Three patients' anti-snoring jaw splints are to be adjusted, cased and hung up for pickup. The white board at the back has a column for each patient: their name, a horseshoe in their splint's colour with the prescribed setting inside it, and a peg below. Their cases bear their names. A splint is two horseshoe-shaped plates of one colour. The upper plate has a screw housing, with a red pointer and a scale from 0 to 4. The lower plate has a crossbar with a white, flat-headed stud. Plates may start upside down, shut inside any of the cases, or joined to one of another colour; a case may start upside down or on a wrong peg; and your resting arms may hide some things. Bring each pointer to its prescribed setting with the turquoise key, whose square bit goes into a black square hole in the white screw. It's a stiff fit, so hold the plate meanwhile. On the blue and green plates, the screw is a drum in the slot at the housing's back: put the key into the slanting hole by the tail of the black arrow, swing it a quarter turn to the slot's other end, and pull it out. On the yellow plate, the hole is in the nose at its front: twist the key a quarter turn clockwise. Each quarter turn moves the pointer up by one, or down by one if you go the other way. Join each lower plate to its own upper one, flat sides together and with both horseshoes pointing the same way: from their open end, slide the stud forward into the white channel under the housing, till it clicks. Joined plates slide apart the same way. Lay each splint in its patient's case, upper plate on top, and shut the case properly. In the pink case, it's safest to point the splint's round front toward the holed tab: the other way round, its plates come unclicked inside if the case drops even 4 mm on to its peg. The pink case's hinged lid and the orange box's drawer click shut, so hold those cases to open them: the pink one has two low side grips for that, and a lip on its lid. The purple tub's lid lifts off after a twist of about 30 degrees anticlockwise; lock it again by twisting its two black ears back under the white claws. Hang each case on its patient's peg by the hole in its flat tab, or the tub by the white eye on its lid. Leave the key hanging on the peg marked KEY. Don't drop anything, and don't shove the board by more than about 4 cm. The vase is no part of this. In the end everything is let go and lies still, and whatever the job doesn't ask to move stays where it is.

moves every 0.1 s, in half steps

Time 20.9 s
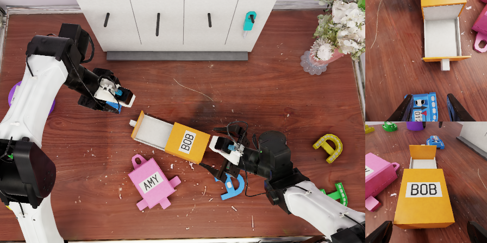C576 R520698281418545535538496592095 L458693311550585486465505406048

R522522462487492495500 L386514566498482541510
R513528464487494495500 L406536544493484542500
R507528471489494495500 L441546514490488532500
R506522477491496496500 L464546505492492523500
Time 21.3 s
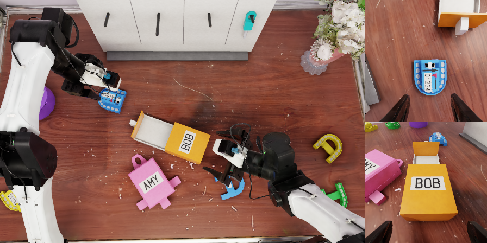C576 R521699278418547533537498593095 L447694320539591490472502404053

R505518481493496496500 L475536500494496515500
R505518481493496496500 L481528501497498512500
R504516483494496499500 L484520506500498508500
R503510488 L486520507500498508500
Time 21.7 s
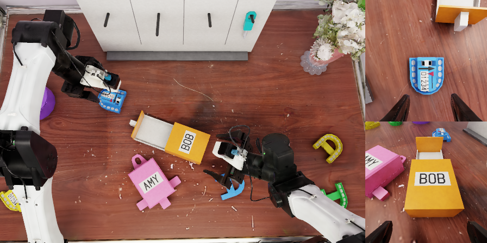C576 R522701276418549531535500594095 L446696319537592488473498404053

R501504496 L486520507500498508500
L486518507502500509500
L488518505500500506500
L491514504
